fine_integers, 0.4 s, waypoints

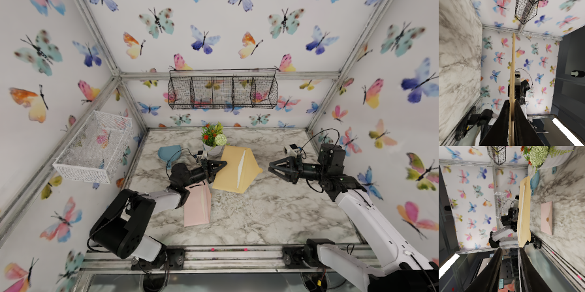R 255 -142 293, 25 96 -14, -5 -14 -99, 24. L 306 41 233, 36 -93 9, 6 12 99, 5. Camera -52 60 796, 63 0 -77, -1 -100 0
25492,-14153,29295,-17040,2266,-1796,2403,30613,4068,23271,14397,3476,2193,495

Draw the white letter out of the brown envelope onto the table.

26225,-10465,28195,-17042,2210,-1831,2508,30623,4063,23297,14395,3473,2195,0
